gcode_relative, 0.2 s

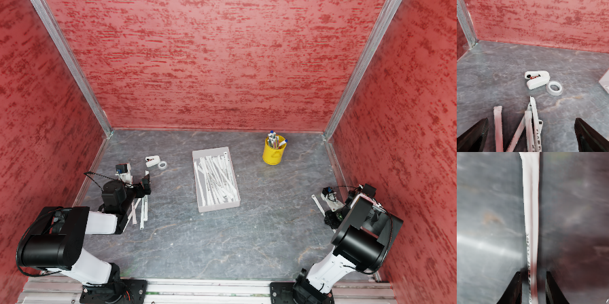R 258 -463 15, 24 8 -97, 32 -95 0, 22. L 386 311 96, 94 2 -34, 4 -100 8, 89. Camera -121 -55 894, 63 0 -78, 1 -100 1

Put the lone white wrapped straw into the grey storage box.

T1 G91 G1 X0.4 Y-0.3 Z0.1 A0.0 B0.0 C0.0 S16.2
T2 G91 G1 X0.0 Y0.0 Z0.0 A0.0 B0.0 C0.0 S89.6
